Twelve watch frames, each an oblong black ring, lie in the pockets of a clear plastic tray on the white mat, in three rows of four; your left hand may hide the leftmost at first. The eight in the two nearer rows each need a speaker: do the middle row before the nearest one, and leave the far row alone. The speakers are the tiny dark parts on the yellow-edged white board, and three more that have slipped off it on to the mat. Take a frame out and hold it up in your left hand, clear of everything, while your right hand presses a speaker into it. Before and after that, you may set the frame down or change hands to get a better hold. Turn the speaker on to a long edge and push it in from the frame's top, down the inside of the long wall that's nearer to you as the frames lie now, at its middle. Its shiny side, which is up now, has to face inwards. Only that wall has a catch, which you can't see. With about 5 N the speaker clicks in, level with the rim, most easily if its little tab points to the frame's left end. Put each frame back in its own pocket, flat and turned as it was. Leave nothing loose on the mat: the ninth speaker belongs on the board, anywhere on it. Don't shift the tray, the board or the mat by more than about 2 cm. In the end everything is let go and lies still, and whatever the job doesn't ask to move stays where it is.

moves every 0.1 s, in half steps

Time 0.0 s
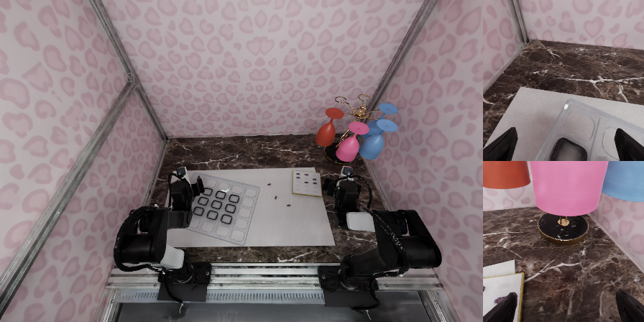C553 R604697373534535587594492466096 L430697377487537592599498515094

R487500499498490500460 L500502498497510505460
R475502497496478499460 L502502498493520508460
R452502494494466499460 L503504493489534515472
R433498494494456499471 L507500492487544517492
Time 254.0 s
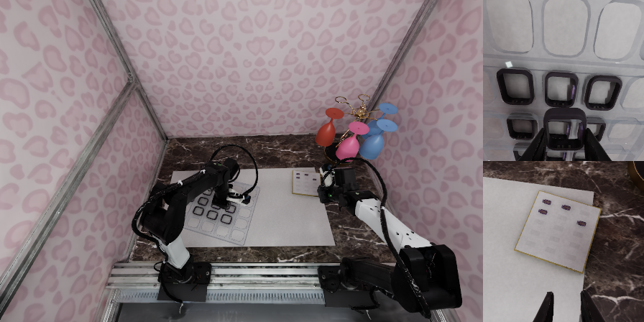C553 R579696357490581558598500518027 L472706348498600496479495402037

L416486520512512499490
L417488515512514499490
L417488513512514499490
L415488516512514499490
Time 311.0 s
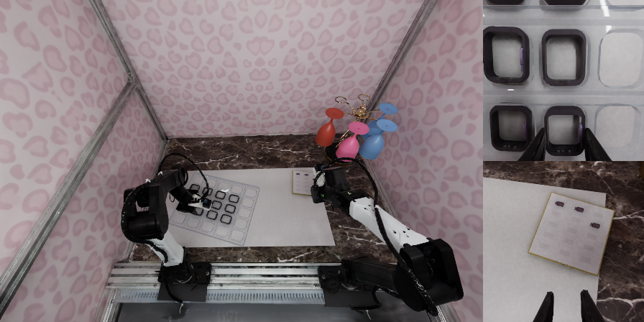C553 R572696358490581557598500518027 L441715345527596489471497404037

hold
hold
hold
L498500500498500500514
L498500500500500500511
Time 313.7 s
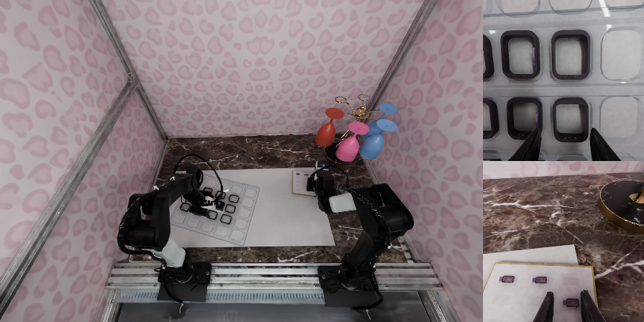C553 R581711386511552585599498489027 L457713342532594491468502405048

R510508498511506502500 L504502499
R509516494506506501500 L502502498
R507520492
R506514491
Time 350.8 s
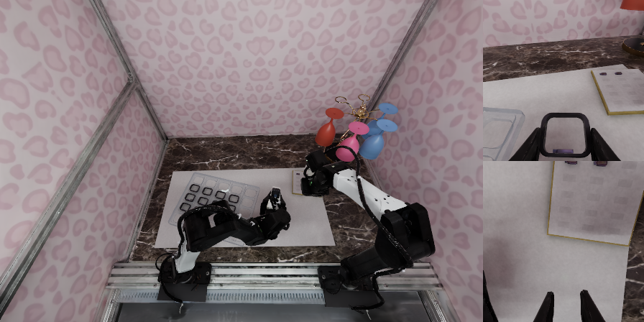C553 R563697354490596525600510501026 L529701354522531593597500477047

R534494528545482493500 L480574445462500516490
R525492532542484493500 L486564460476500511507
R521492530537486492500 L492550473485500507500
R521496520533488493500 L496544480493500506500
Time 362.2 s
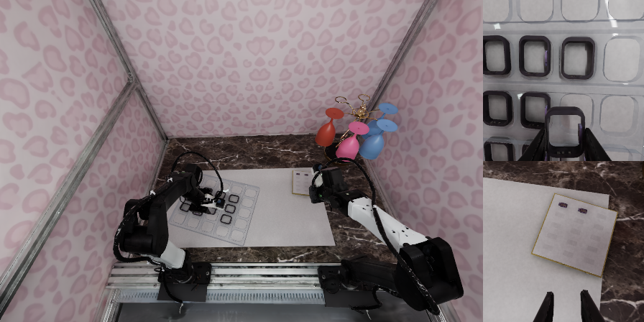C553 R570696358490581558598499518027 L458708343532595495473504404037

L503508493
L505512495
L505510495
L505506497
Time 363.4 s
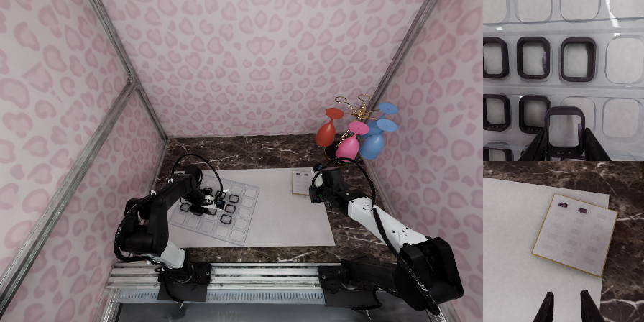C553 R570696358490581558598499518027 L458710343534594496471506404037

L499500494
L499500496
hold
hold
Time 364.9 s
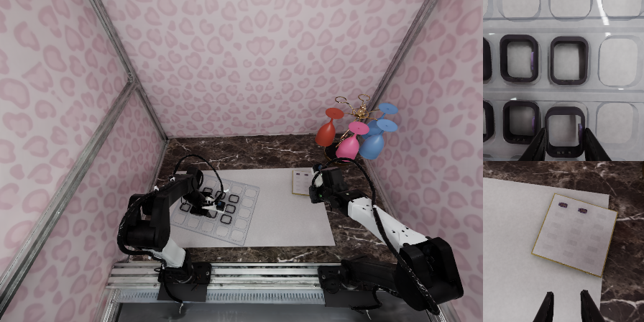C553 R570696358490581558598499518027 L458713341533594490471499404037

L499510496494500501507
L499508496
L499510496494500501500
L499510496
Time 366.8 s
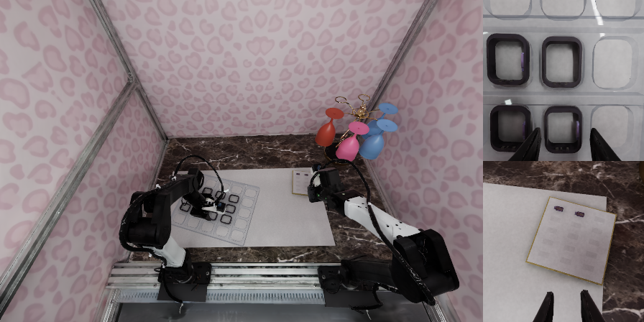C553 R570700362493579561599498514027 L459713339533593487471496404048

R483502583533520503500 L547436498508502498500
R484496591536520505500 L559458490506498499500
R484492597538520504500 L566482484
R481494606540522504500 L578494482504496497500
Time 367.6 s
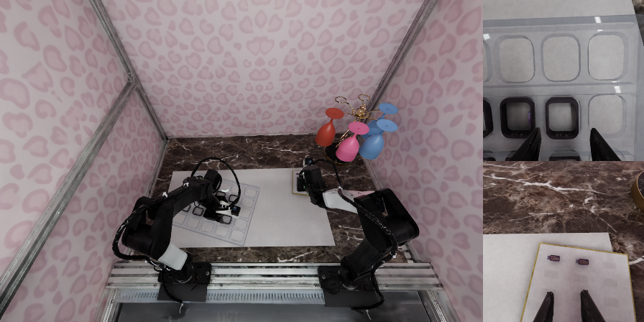C553 R566709383505565576600495498027 L473712334532594487468498405048

R483476573532514506500 L511516514509496496500
R488478558532514506500 L510506516507498496500
R488478551532514506500 L509502512505498497500
R486486548529512504500 L508502509
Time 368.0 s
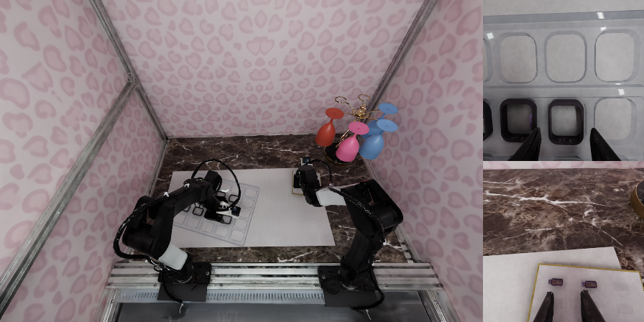C553 R566712390509558581600495492027 L473713335533594489469500405048

R486490542526512505500 L506500507
R488480539524510505500 L505500505
R489478533522508506500 L505500503
R489480527517506505500 L504500501
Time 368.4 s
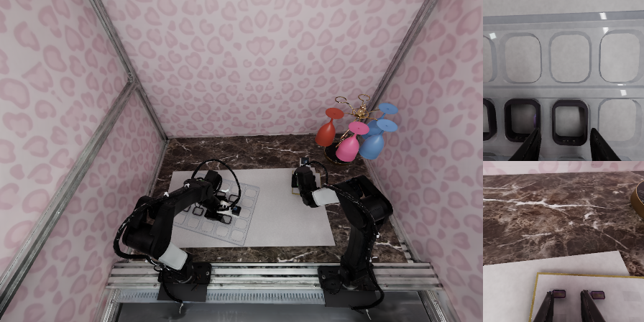C553 R565714393512554583599496489027 L474713336534594491470502405048

R490488520515504505500
R489494517513504503500
R491494516511502504500
R490490512509502504500
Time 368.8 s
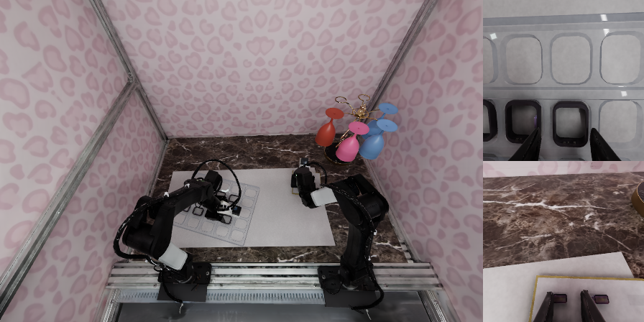C553 R565715393512552584599496488027 L474713336534594491470502405048

R490486512509502504500
R492486512509502502500
R492486510509502502500
R492486510509502502500
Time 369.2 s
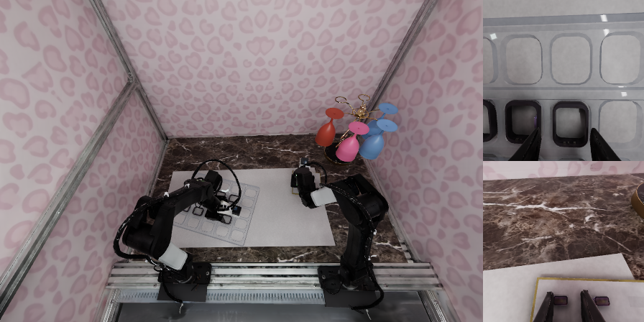C553 R565715394512551585599497488027 L474713336534594491470502405048

R492488510507502503500
R493492508
R497494507
R498496502
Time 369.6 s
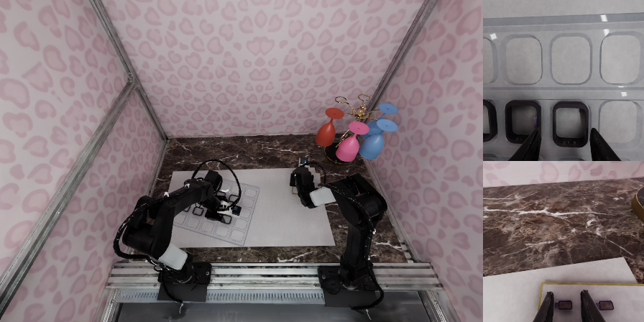C553 R564713395512549586599498487027 L474713336534594491470502405048

hold
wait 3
R498508498 L500502498
R498512498 L501506496498502502500
R497514496500502500500 L501506496
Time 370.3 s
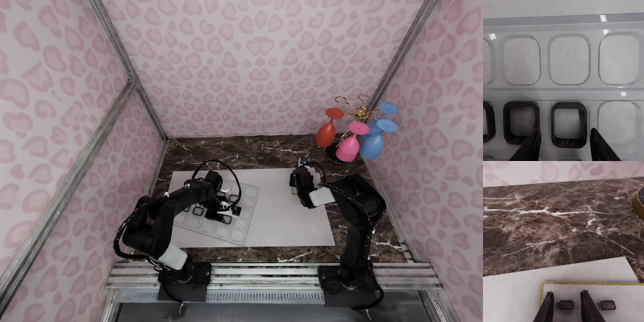C553 R564714395512549586599498487027 L474713336534594490469501405048

R498514498 L499510496496500503500
R500512498 L497516495493500504500
R502512500 L494520493491500504500
R502508500 L495516495493500504500
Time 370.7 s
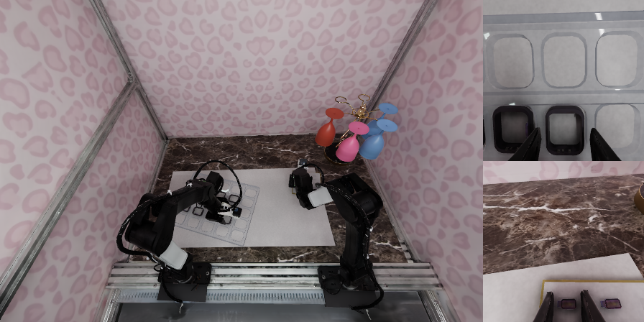C553 R563716395513549587599499486027 L474716335533594487469498405048

R502506498 L496508499
R502508498
R502508498
R501508496
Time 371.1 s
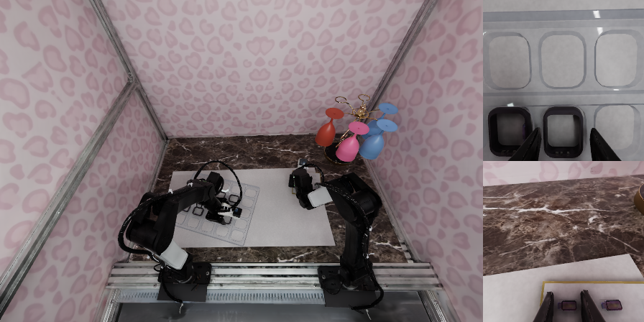C553 R563716395513548587599499486027 L474716335532594486469497405048

R501506496
R501506496
R501506496
R501506496
R503508495
R501506496
R501506496
R501506496
R501506496
R501506496
R501506496498500498485 L500500500500500500460
R501506496498500498485 L500500500502500500460
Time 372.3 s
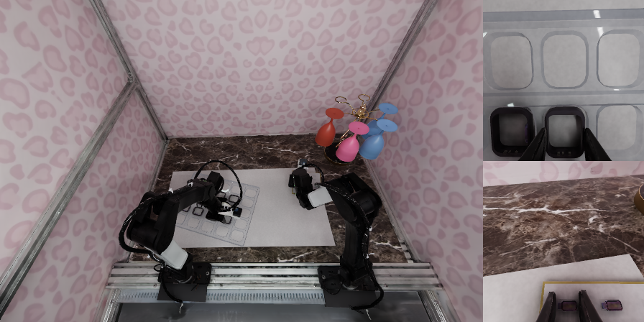C553 R563716395513548587599499486019 L474716335532594486469497405037

R503506495498500498489 L499500496500500502464
R504506497 L500500498500500502464
R504506497 L498500498500500500464
R504506497
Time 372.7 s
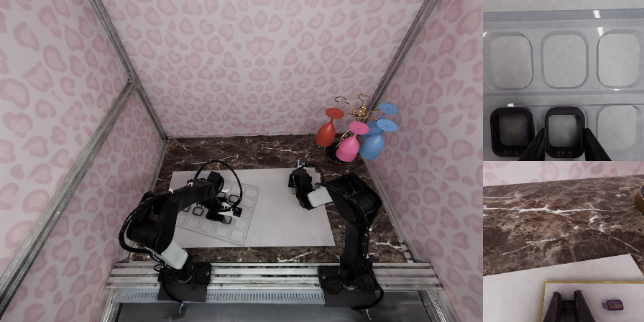C553 R563716395513548587599499486015 L474716335532594486469497405037

R504488497498500498485 L498494500
R504470497498500498485 L500488500504500499490
R504454497498500498488 L500478502506500499490
R504440497498500498488 L501468504508500498490
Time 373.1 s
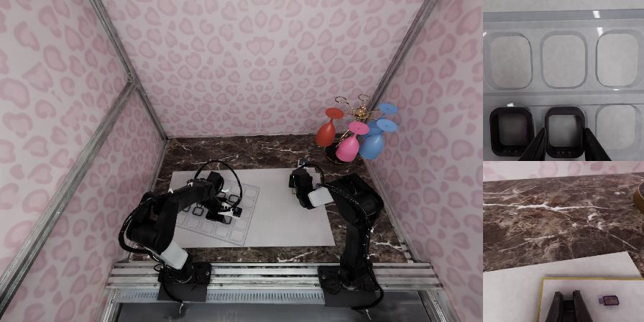C553 R564716394513551585599497486012 L474716335532594486469497405037

R501426504493500504488 L501454506508498498490
R498416509485500507490 L502442510508498498490
R496406503476500513490 L526432517508498498490
R494404491467498517490 L548426523508496498490
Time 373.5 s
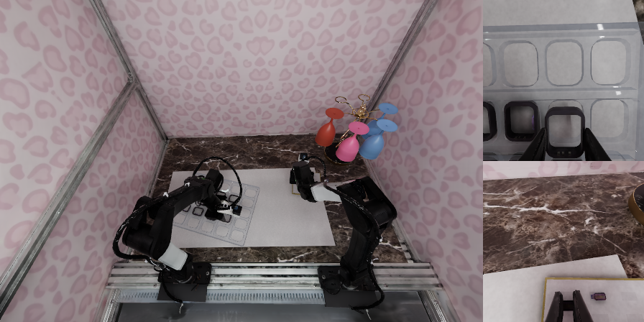C553 R563707393513559580599496486012 L476709335533594487468498405037

R503424467462498516490 L572444522506494499490
R510450451458498515490 L582464520502492500490
R508470443462498514490 L577482519500490500490
R506476441462498514490 L581494524498488502490
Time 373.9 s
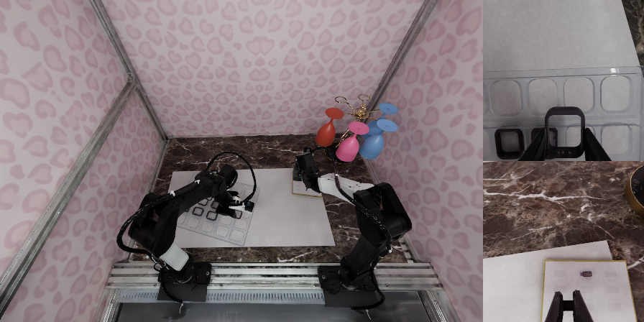C553 R565703387511575566599498487012 L488705336532594487467498406037

R505466446466500515490 L584494529502486500490
R505454454473500516490 L587490535504486499490
R505450454475500517490 L589490536505486497490
R504450452473500518490 L594488538507486496490
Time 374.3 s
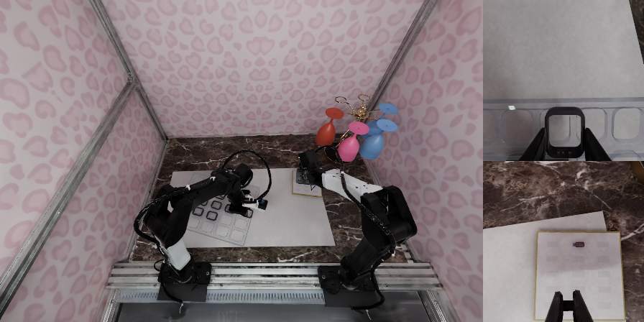C553 R566703378508586550599498487012 L500706338530594486470495405037

R503454454475500517490 L589490536507488496490
R502454453473500518490 L594492538507488494490
R503454448473500518490 L596494537505488495490
R504454450475500517490 L591494536505488495490
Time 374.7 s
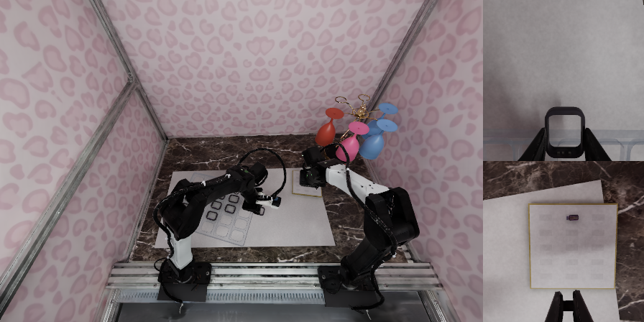C553 R568702370505594534599500486012 L513707341530594486472495404037

R503452448473500518490 L587502533505490495490
R503452448473500516490 L576506529505490497490
R502454451475500516490 L565510527505490497490
R499460465484500513490 L548504523507492496490
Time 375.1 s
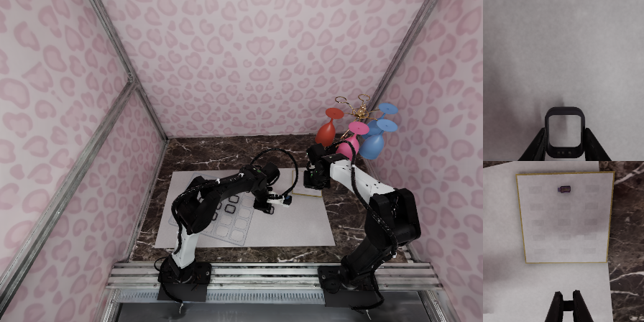C553 R570699363501598520599502485012 L523710343529595486474493404037

R497464466484500513490 L533506522507492494507
R498464470484500513490 L527508521507492492500
R499462476484500513490 L525512521507494492500
R497466478486498513490 L523516520507494494500
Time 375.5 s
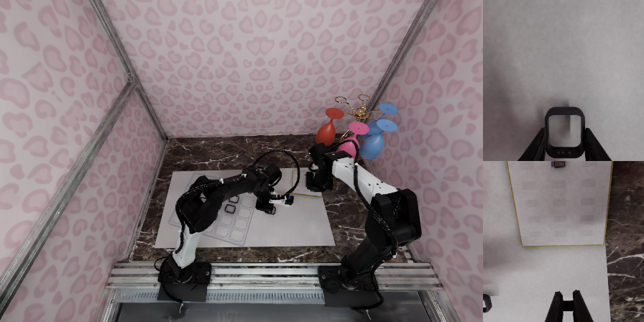C553 R570697358498599510598503483012 L525712344530595486476494403037

R496472480486498511490 L520516516507496494500
R496478480484496512490 L517516513507496494500
R496478482482498512490 L515518511505496495500
R498476482482498512490 L515520511505498497500
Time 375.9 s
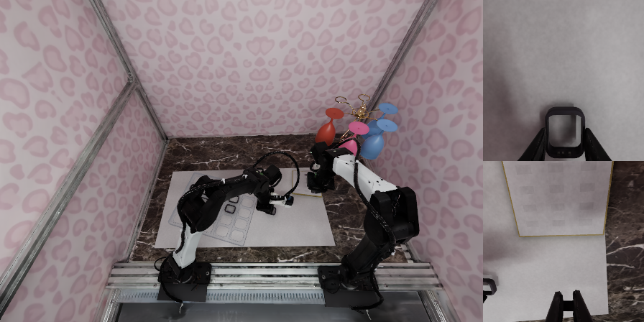C553 R571697356497600503598504483012 L525715344530594487477494403037

R497476484486498511490 L515516511505498497500
R496476489492496510490 L513510512505498497500
R494478493496496509490 L512504510505498497500
R494478499500498508490 L512502510505498495500
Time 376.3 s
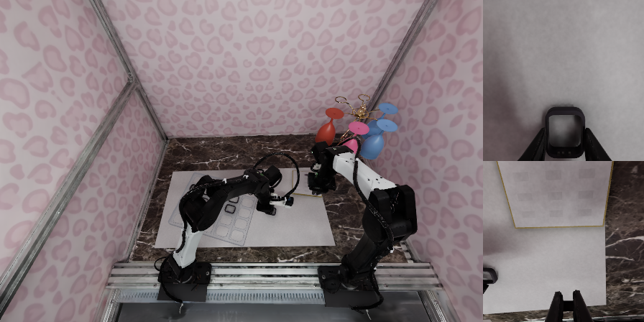C553 R571697353495600496598504483012 L525716344530595487477494403037

R494478501502498508490 L512502510505498497500
R493478504502498508490 L512502508505498497500
R495482503502498508490 L510500508
R496488503 L508500507
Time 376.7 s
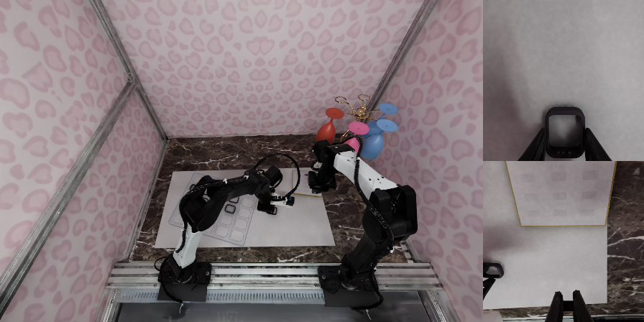C553 R570695354492600496598507483012 L527717345531594489478496403037

R498494498 L503500504
R500496498
R498496500
R500496502
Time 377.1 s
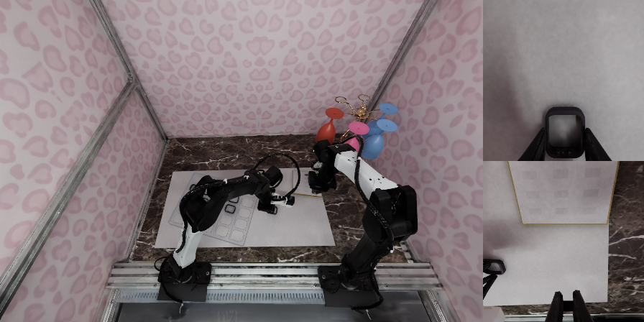C553 R570694354491600496598508484012 L527717346532594490478497402037

R500496502
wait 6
L500500500500500500514
L500500500498500500510
L500500500500500500505
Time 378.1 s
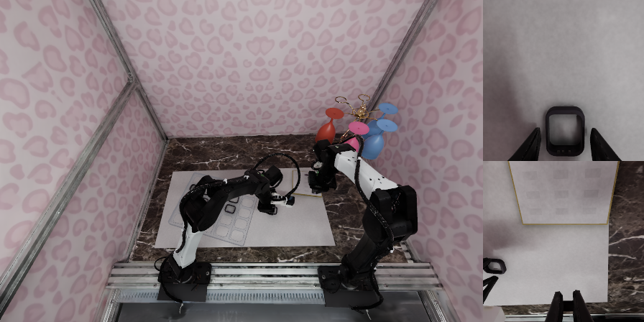C553 R570694354491600496598508484012 L527717346532594490478497402048

hold
hold
hold
hold
L500490500500500500510
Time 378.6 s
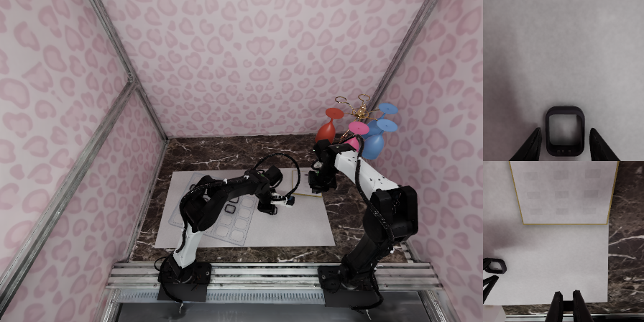C553 R570694354491600496598508484012 L527717346532594490478497402049

L500480500500500500510
L500476500503490493525
L503472504505480487520
L505468505510468480510
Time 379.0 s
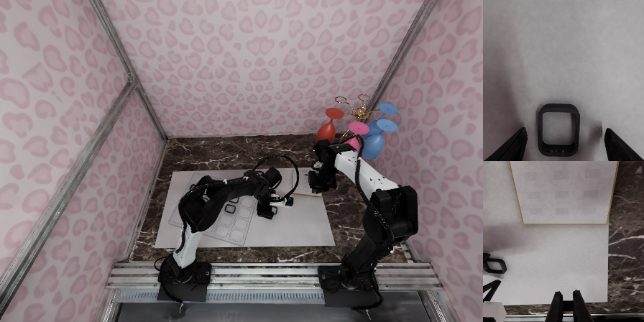C553 R570694354491600496598508484012 L525718344531594490483495402075

L513456512517460472500
L521446520522454467500
L526444525523450464500
L529444529525448464500
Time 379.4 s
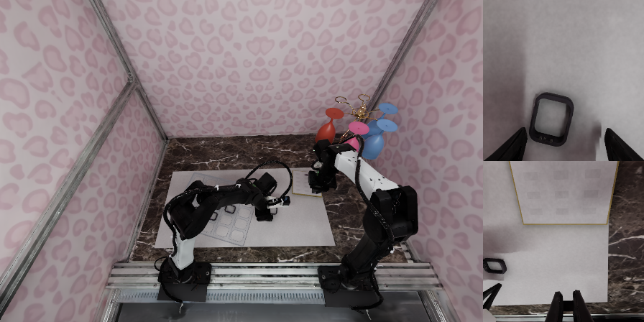C553 R570694354491600496598508484012 L524717342539592500500500400076

L529446531525448464500
L527444533527448462500
L525442533527446462500
L526438535526446460500
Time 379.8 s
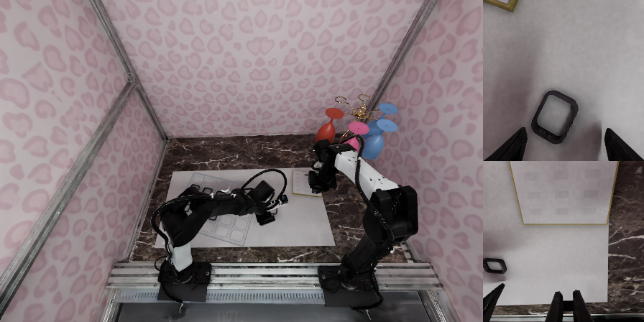C553 R570694354491600496598508484012 L524716342546587519526507404076

L526436535528446459500
L525434533528444459500
L523436532528444459500
L525438530528444457500
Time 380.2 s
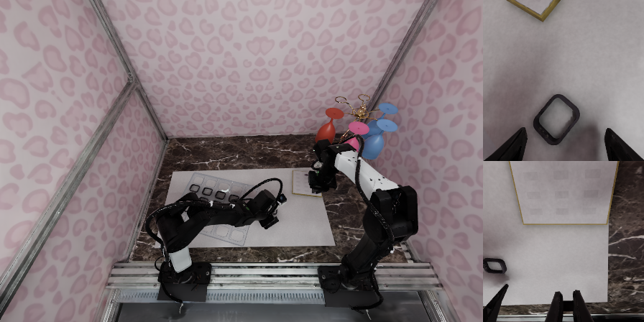C553 R570694354491600496598508484012 L525714342549579537548511413076

L523442530528442457500
L520446528528442457500
L518448529528440457500
L512456528526440458500
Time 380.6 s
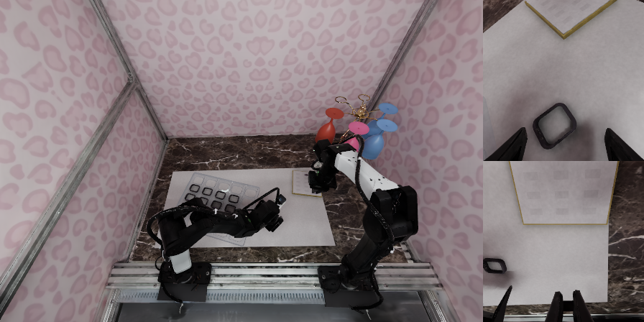C553 R570694354491600496598508484012 L528711341548568556568512428076

L506468527524440460500
L498474527522440461500
L496474527522440461500
L494470528522440461500
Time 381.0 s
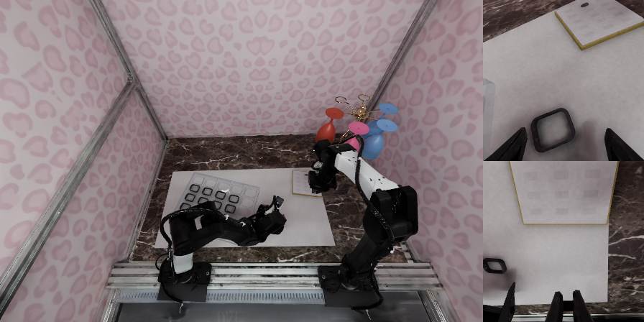C553 R570694354491600496598508484012 L529713342540557572585508447076

L493470526522440461500
L495466526523444463500
L499460525523448463500
L499470523519460474500
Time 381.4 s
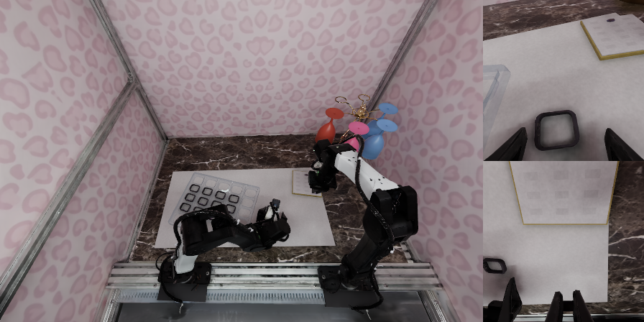C553 R570694354491600496598508484012 L528713343528548583595501467076

L496484519513472483500
L493488516510482490500
L494494511507488494500
L496496511507490496500
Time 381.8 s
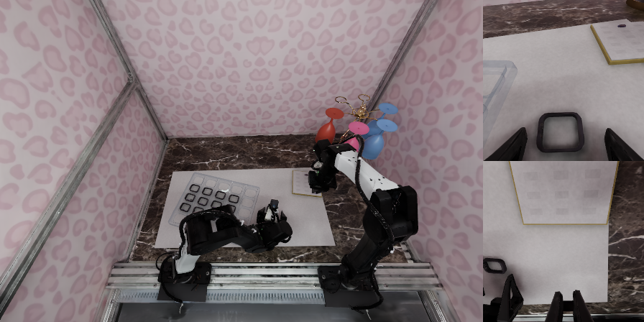C553 R570694354491600496598508484012 L527715344523546585596500474076

L498498509506492499500
L498500509506494499500
L500496510506494499500
L500494510507494496500
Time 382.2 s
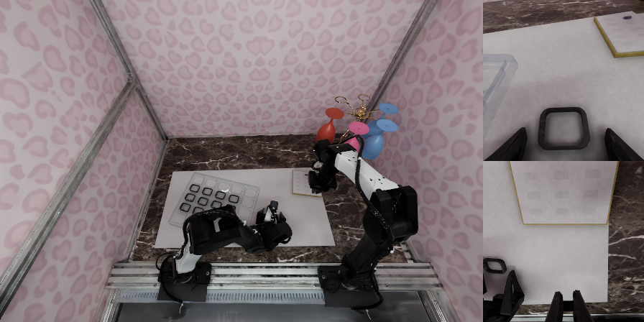C553 R570694354491600496598508484012 L526718344522547585597502474076

L500496508508494498500
L500496508506494499500
L498496509506494499500
L497496507504496501500
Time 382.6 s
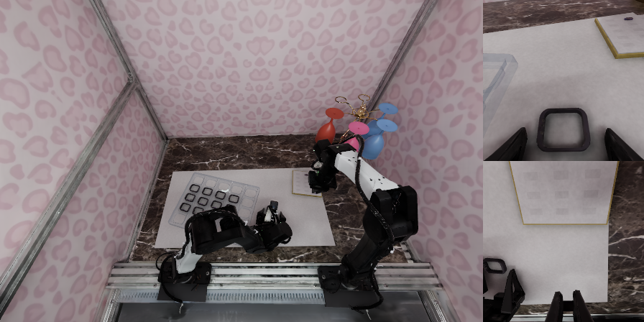C553 R570694354491600496598508484012 L526718344522546586597501475076

L497496507504496501500
L497496507
L497496507
L499496506
L499496504
L499496504
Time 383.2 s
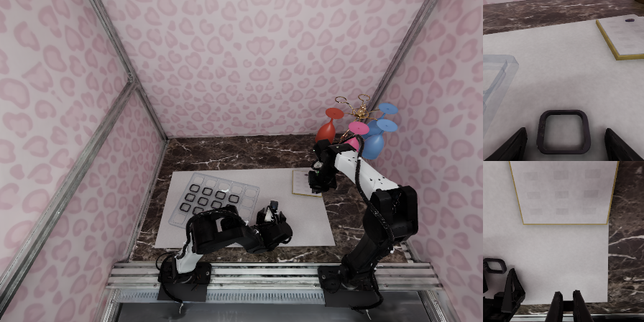C553 R570694354491600496598508484012 L526718344520545587597502476076

L498496502
L498496502
hold
hold
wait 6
